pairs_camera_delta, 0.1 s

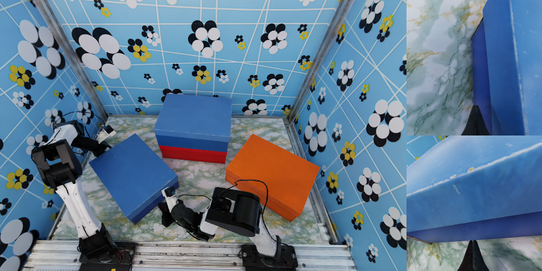R -182 300 829, -79 -15 60, 62 -26 74, 0. L -452 81 974, 59 34 73, 65 34 -68, 0. Camera 873, -1 -64 -77

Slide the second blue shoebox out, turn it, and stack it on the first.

R: position x=-8 y=-14 z=+6 rotation rx=+1.0 ry=-0.7 rz=+1.9 | L: position x=+20 y=+2 z=-23 rotation rx=-1.2 ry=+1.3 rz=-0.9 grip=+1
